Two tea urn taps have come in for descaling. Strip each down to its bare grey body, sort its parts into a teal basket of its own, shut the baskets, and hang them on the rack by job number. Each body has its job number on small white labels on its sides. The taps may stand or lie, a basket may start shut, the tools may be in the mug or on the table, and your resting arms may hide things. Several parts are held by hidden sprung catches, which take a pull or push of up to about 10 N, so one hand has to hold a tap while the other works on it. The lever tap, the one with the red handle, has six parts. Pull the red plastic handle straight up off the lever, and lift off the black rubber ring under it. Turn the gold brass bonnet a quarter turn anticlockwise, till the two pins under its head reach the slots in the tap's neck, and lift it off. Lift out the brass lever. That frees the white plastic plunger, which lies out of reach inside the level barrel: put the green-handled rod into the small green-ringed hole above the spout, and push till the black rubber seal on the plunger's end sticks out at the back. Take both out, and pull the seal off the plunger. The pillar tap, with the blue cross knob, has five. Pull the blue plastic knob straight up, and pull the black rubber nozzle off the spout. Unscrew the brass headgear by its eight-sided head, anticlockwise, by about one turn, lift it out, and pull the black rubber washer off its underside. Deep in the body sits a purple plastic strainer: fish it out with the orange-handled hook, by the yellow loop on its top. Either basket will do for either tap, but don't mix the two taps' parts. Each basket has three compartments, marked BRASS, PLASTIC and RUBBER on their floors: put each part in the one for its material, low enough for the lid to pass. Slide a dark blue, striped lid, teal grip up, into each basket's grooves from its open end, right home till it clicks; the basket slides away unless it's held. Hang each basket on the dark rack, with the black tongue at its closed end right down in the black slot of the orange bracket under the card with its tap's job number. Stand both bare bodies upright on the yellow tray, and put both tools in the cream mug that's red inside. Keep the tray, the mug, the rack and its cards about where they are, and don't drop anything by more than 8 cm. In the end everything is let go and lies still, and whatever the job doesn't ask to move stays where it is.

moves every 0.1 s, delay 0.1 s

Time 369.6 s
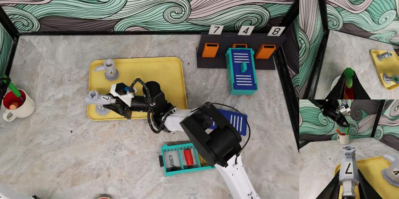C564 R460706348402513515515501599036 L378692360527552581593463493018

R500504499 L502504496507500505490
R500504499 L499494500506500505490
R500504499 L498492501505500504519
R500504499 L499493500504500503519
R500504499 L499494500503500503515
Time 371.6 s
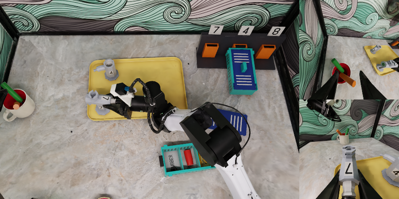C564 R460706348402513515515501599036 L383680343529546584595475481051

R500504499 L553508490502518501500
R500504499 L551507493503518502500
R500504499 L550509494503517501500
R500504499 L549509496503517502500
R500504499 L548509498504517503500
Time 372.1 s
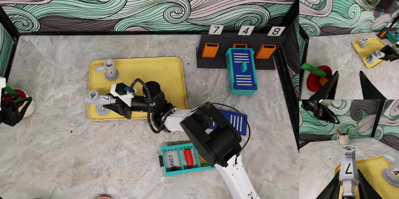C564 R460706348402513515515501599036 L402683340545545577589480460051

R500504499 L546508500504516503500
R500504499 L546509501505516503500
R500504499 L545510502505516503500
R500504499 L544510503504515503500
R501504499 L543511506504515503500
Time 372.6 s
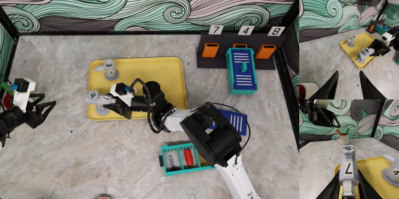C564 R460706348402513515515501599036 L421686340558544569580486441051

R500504499 L541513508504515504500
R500504499 L537516509503513504500
R500504499 L526517507501509503500
R500504499 L520517507500507503500
R501504499 L517517508500506503500
